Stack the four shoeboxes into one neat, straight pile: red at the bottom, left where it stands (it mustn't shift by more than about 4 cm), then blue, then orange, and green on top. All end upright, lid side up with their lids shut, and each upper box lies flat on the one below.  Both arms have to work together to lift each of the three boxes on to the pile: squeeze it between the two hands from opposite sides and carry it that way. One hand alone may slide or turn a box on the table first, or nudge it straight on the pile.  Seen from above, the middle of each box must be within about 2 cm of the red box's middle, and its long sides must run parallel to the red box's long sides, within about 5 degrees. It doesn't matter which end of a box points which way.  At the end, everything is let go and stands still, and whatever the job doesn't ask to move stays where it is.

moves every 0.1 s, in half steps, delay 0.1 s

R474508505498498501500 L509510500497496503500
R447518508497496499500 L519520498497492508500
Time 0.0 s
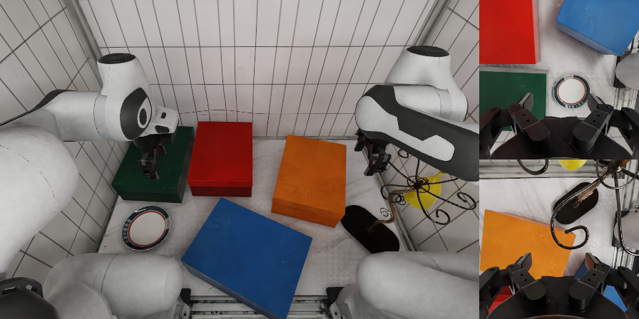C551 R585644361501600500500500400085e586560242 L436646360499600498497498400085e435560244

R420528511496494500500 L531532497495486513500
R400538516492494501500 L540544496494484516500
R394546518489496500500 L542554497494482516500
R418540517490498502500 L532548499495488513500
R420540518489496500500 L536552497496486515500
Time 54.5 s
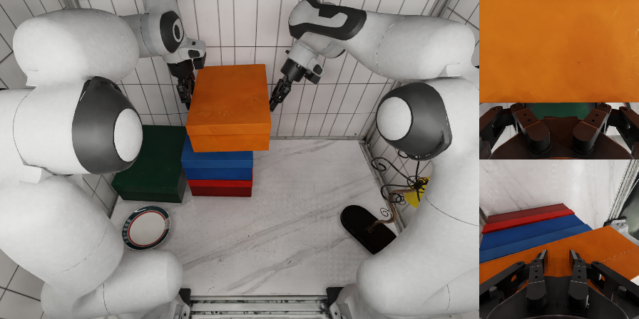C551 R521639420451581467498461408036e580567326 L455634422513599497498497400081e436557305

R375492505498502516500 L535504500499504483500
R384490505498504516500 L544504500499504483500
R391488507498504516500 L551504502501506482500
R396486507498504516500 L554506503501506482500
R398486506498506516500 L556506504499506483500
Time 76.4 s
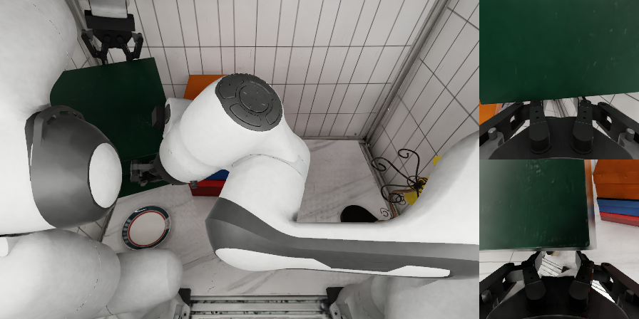C551 R454607321446580527583545532055e598554264 L416589400477597501409478466042e436553284

R530440598506516513500 L617506498478508486500
R529442601506518515500 L620508499479508487500
R532442602506518515500 L623512500479510487500
R528444599506518515500 L617512498477510488500
R531444600506520515500 L619514498478510490500
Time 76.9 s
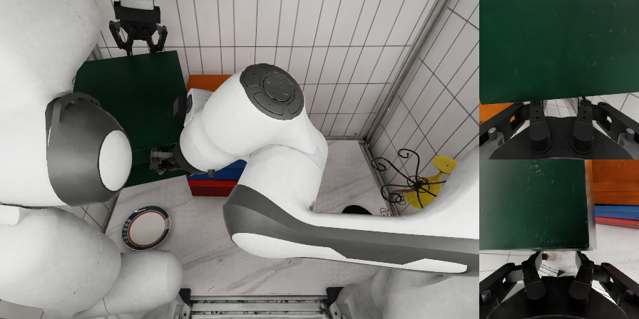C551 R462607327449580531586545526055e601555261 L431588409478597502406479473042e437554293

R532446602506520515500 L620516499478510490500
R530446598508520514500 L614516496477510493500
R533446599508520514500 L614518496478510494500
R536448600511522515500 L617520497478510494500
R535448598511520515500 L610518493479508496500
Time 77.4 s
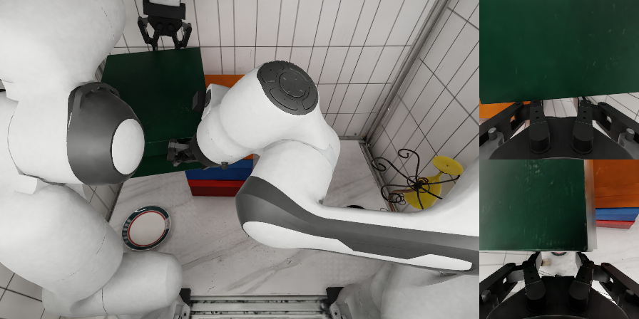C551 R469608333452581534588545518055e603556258 L446589418479598504403480483042e438556302

R537450599510520513500 L613520494479508496500
R540452600512522512500 L615522493479510496500
R538452597512520512500 L609522489479508496500
R541456598512520512500 L612526490477508497500
R545458596512520512500 L612530490478508499500
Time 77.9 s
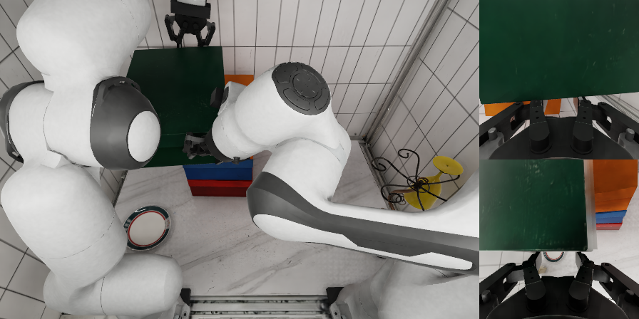C551 R476610339455581539589545509055e605557255 L461591425480598505402480492042e441560313

R544458594512520512500 L605528486478508499500
R542462591512518512500 L601530481478506499500
R538460586515516513500 L588528476479504498500
R532460582515514513500 L577524470480502500500
R528458577514512511500 L568522466480502500500
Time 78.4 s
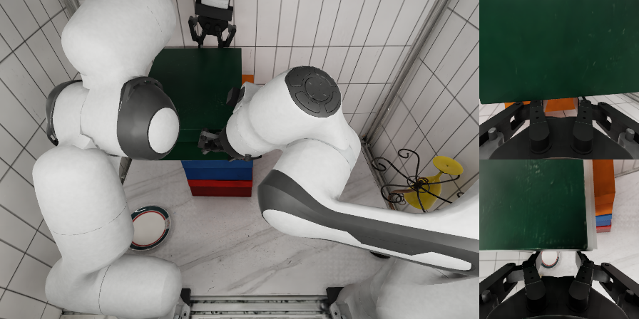C551 R483613344459581542589545502055e606559252 L474595431480598505402480500042e446566322

R522454574512510512500 L560518463480500500500
R518452571512510512500 L549516458480500500500
R516452570512508512500 L544516456480498500500
R515452568512508512500 L544516456480498500500
R515454568512508512500 L544518456480498500500
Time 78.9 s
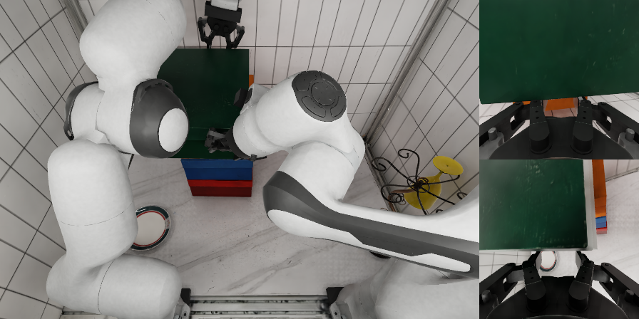C551 R486614346460580544589545500055e607559250 L480597433480598506402480502042e449570326

R517454567512508512500 L546518456480500500500
R517454567512508512500 L549520457480500500500
R514452566512508512500 L543518455480500500500
R510450563512508512500 L538516453480498500500
R508448562512506512500 L533512451480498500500
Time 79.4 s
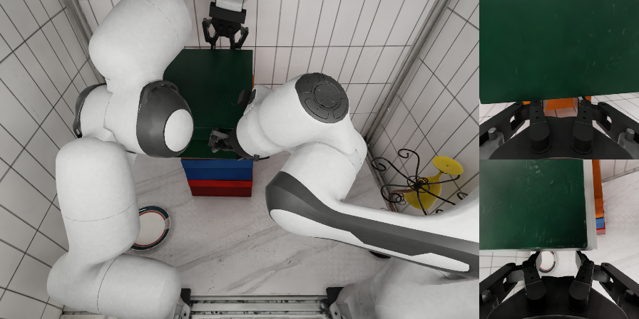C551 R488615347460580545589545499055e607560250 L483598435480598506402480503042e451572328

R505448561512506512500 L530512449480498500500
R505448561512506512500 L529510448480498500500
R505448561511506510500 L529512448482498499500
R505450561511506510500 L529512448482498499500
R505450561511506510500 L530512449480498500500
R505450561511506510500 L530512449480498500500
R514462562509506511500 L537534451478496501500
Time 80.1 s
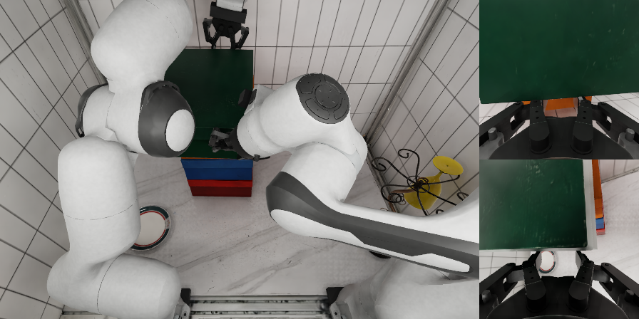C551 R488615347460580545589545499055e607560249 L483598435481598505402480503042e451572329

R521474563507506510500 L542552451476496500500
R523476562505504511500 L543554453476496500500
R525478561505504511500 L544558452476496500500
R524478559505502511500 L544554450476496500500
R521474558505502511500 L540548447478496499500
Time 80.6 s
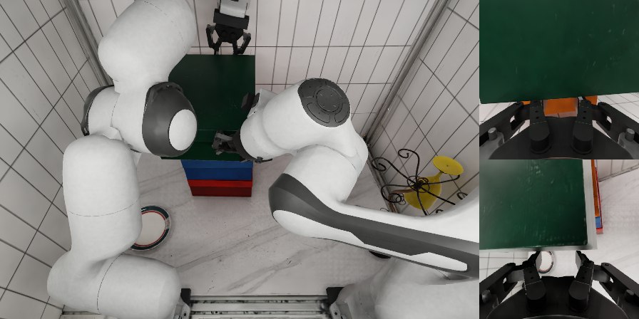C551 R490618348461581544590544497055e607560250 L485603436481598503402480504042e452574331

R517474554504502509500 L534538448479496498500
R511474550504502509500 L530530449482496499500
R508474547504500509500 L525524452484496498500
R506476543504500509500 L524522455486496498500
R505478541503500507500 L521522458486498498500
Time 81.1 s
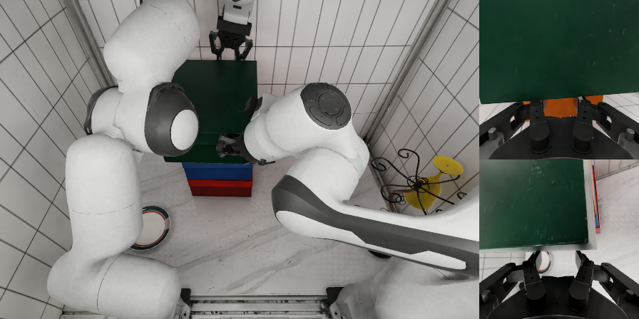C551 R492621348462582544590544497055e608560250 L486608436480598501402480504042e452575332

R504480538503500507500 L520520461486498498500
R501476537503500507500 L519516459488498497500
R501476537503500507500 L519514459488498497500
R501474537503500507500 L517514460488498497500
R501474537503500507500 L517514460488498497500
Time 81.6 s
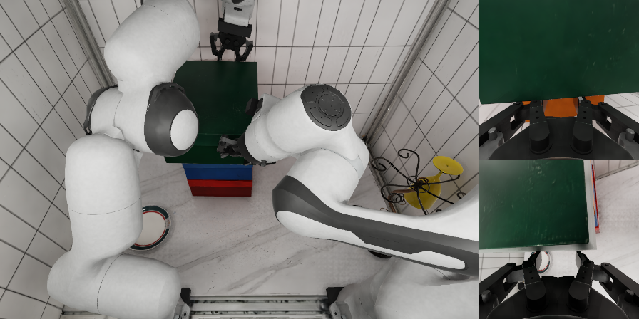C551 R492622348462582543590543497055e608560250 L486609436480598501402480504042e452575332

R501474537501500508500 L517514460486498498500
R501474537501500508500 L517514460486498498500
R501474537503500507500 L517514460486498498500
R501474537501500508500 L517514460486498498500
R500482515502500505500 L512510482490498498500
R499490492501500502500 L505504502497500499500
R499492483500500500500 L503502512
R499496472501500497500 L501500522500500500500
R483496477 L496490537508504494500
R467496484504502500500 L494486551515510489500
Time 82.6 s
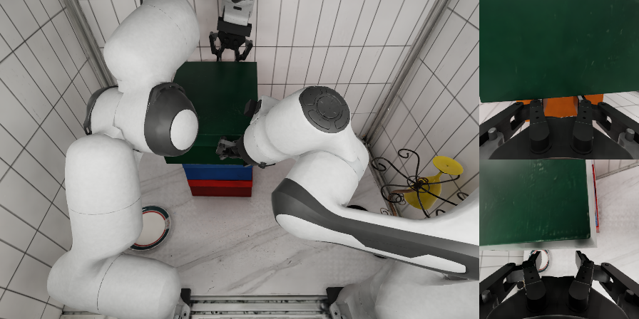C551 R492622346463582543591542498055e608560249 L486608437480598501402480503042e451575332

R452496495502502490513 L484466557521520484500
R441494504501502482513 L471446552523528479500
R441492511498502481511 L473448532516526482500
R435490516495502478511 L465450491513520490500
R436492519492502477511 L462458460511514500500
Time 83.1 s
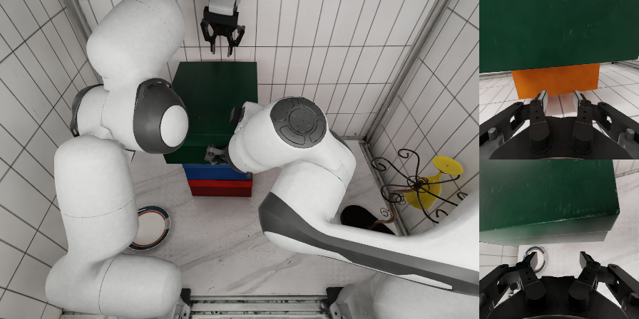C551 R487623344470583547594534500068e603559249 L481600447488598516401487510042e447572329

R436492518491502475509 L462462438512512503500
R446492515492502482500 L472478442508508503500
R447492513492502486507 L467484431505504507500
R453492512493502488507 L463490427504500509500
R456492509494502485506 L457492423507498510500
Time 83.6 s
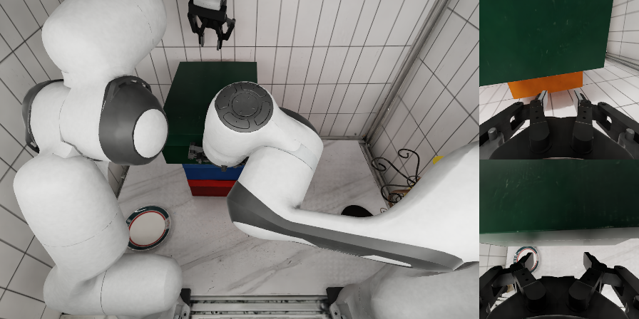C551 R481623346482588545598520499082e593555255 L473592438484596524403481512042e443562315

R459490507494502487500 L463494436506498508500
R465490520495502493500 L472498456504498505500
R471492533 L483504477
R476492545 L494508496
R479494551 L497510508
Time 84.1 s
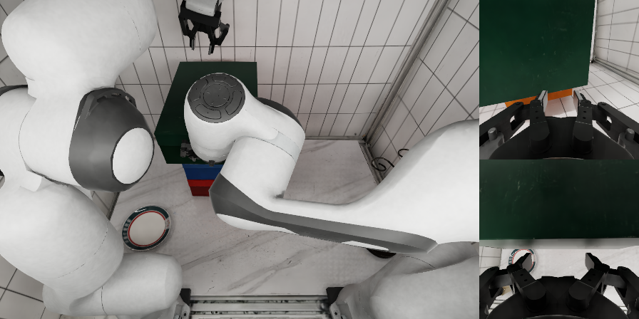C551 R479622348488589544599514498085e588554260 L468589428478594526404475510042e442556302

R478492569 L499508512
R476492585 L499506512
R477494602 L500504509
R477496611495496502500 L502502505
R475496612495496502500 L508502503
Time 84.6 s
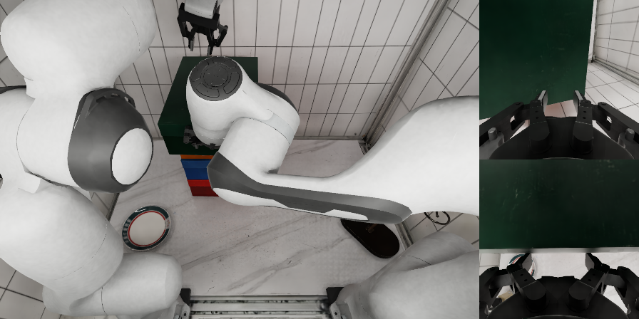C551 R480622359490589545599514496085e584553265 L467590429478594527404475510042e441556301

R473496606496496502500 L509500500
R471496583496494502500 L507500501
R472494569496494502500 L505500502
R472494560499494503500 L503500503
R475492546499494503500
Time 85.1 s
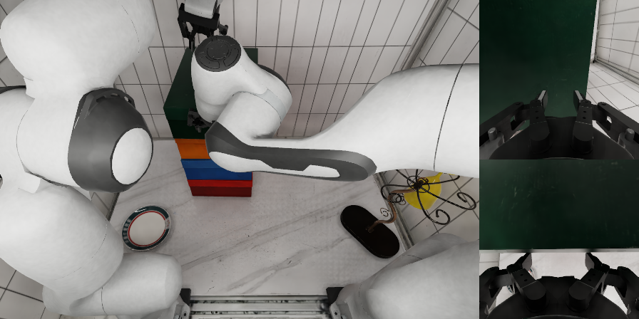C551 R479623374490590543599513495085e580552274 L468591429480594526403477510042e441556302

R477492541
R479492536
R479492531
R479494527
R480496515
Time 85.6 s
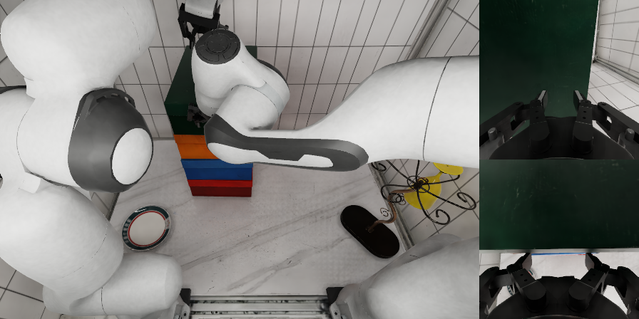C551 R479622377489590543599514496085e578552277 L468591429480594526403477510042e441556302

R479496507
R481496502
R481496496
R480496489
R480496485
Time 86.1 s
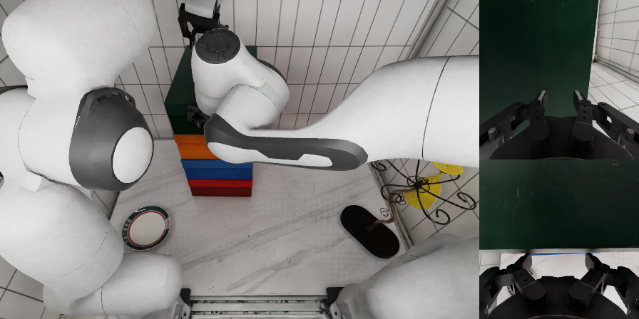C551 R479622377489590543599514496085e578552277 L468591429480594526403477510042e441556302

R482496484
R484496488
R487494490
R488494492
R490494493
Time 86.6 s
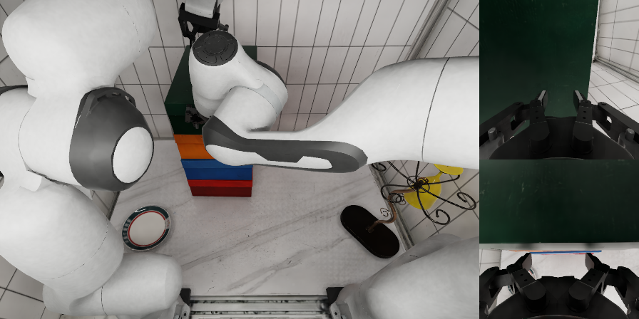C551 R478622376489590543599514497085e578552277 L468591429480594526403477510042e441556302

R490494493
R490494493
R492494497
R496496500
R496496502
R497496503
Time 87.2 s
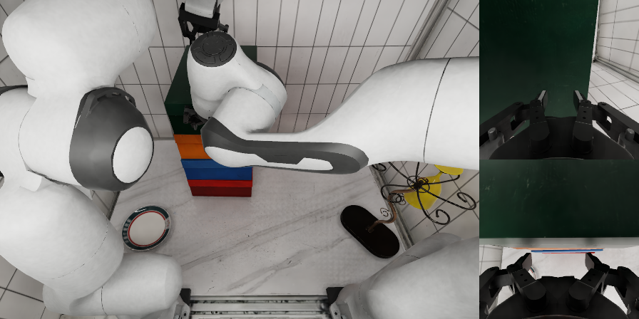C551 R477622375488590543599514498085e578552277 L468591429480594526403477510042e441556302

R496498502
hold
hold
R497502499
hold
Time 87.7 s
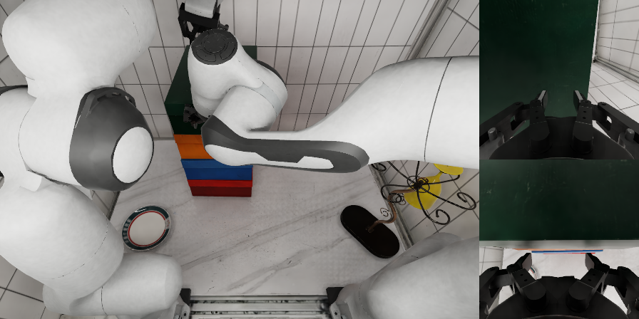C551 R477621375488589543599514498085e578552277 L468591429480594526403477510042e441556302

hold
hold
R498500477500502500500 L492494506
R497498453 L482488513
R497486438 L463478525500500500528
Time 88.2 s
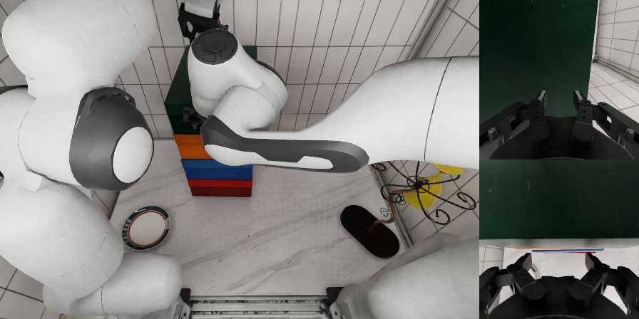C551 R476621374487590542599515498085e579552276 L468590429480594526403477510042e441556303

R502478431 L451474537500500500528
R513472435501506497500 L448474541500500500527
R519476448501508497500 L456478539500500500514
R520482456502508499500 L464482533500500500517
R519490463502508499500 L471486528500500500515
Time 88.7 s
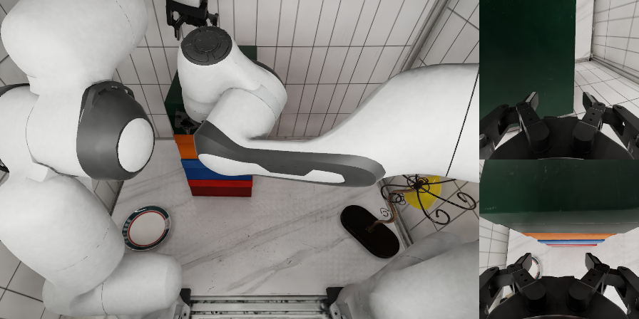C551 R474617365486590542599515500085e581552272 L460586434480595526403477511071e440557306

R516496467500508500500 L476486524500500500513
R517502469499508498500 L477488521
R518502470501508497500 L478488519
R518502470501508497500 L477488517
R516500471502508499500 L477488517
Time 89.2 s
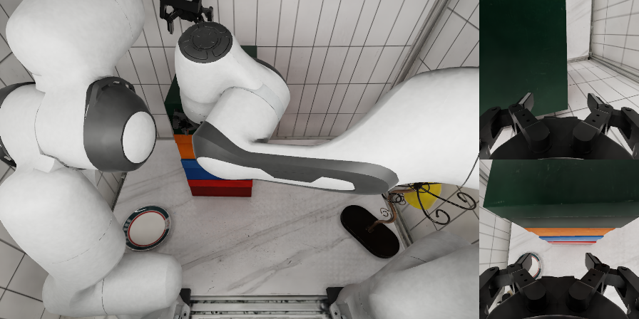C551 R473614362486590542599515501085e582552270 L457585437481595525403478511085e440559310

R516500473502508499500 L477488517
R518502477502508499500 L482492514
R520506480502508499500 L487494510
R520508485501508497500 L491496509
R518510487501508497500 L490496507
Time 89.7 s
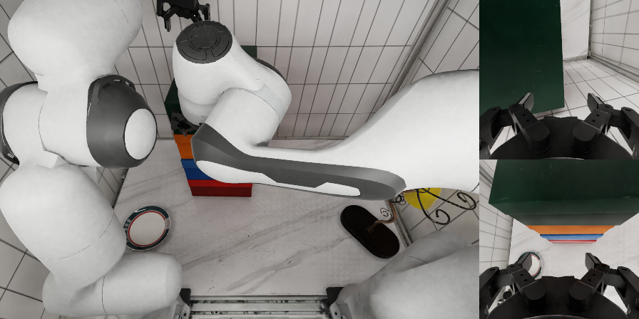C551 R473613359486590542599515501085e583552269 L455584438481595525403478511085e439560312

R518510487499508498500 L492496506
R517510488500508500500 L492496506
R515508489502508499500 L492496506
R512504493 L491496504
R509500496 L495498502
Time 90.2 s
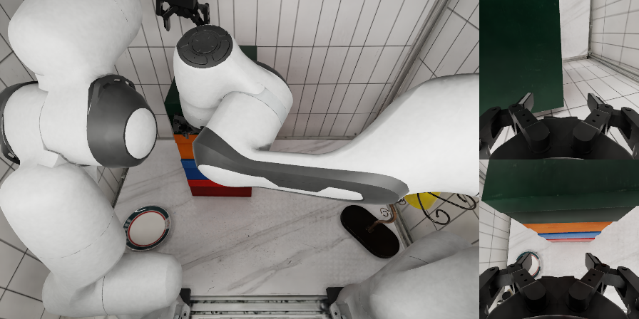C551 R475614358487590542599515498085e583552268 L454583439481595525403478511085e439560312

R505498502
R503498507
R501498508
R500500509
R499500507
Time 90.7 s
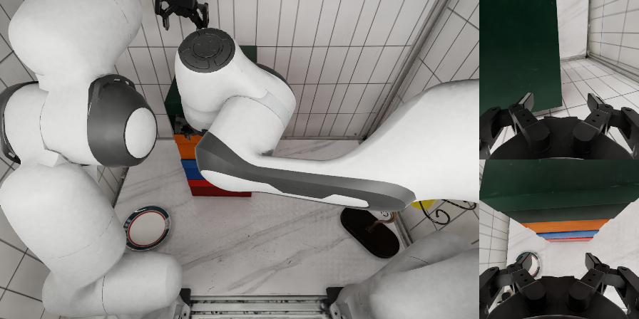C551 R476614357488590542599515497085e584553266 L454583439480595526403477511085e439560312

R497500503
R495500504
R495500502
R495500504
R497500503
R497500503
R497500503
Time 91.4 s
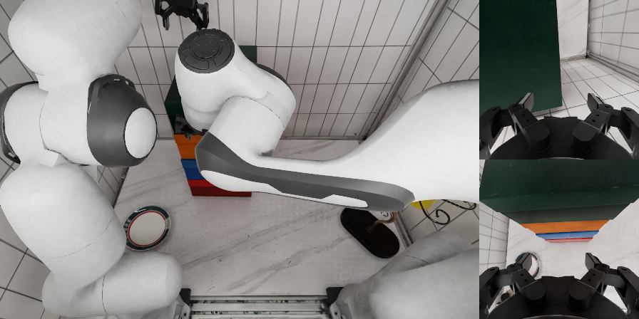C551 R476614357488590543599514497085e584553266 L454583439480595526403477511085e439560312

R497500503
R497500503
R496500502
R496500502
R495500502
R496500502
R496498502
R496498502
R496496502
R496498502
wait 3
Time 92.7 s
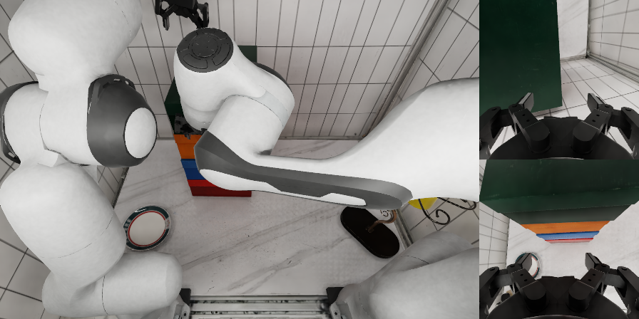C551 R476614358488590543599514497085e584552267 L454583439480595526403477511085e439560312

hold
hold
hold
hold
hold
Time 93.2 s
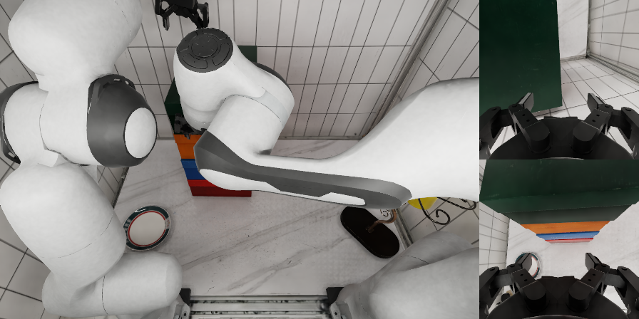C551 R475614358488590543599514497085e584552267 L454583439480595526403477511085e439560312

done
